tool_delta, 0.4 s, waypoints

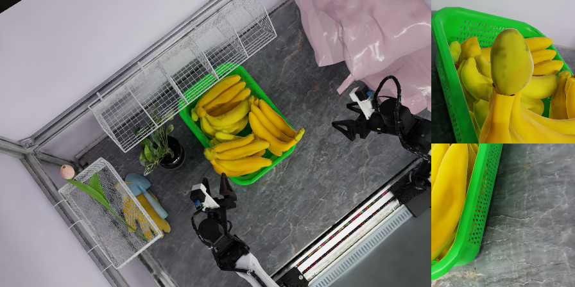R 380 1384 286, -75 59 31, 60 41 69, 91. L -10 1386 90, -6 28 96, 86 -47 19, 61. Camera 1587, 0 99 14, 100 0 0

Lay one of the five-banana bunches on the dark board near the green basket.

L514501496502508502502
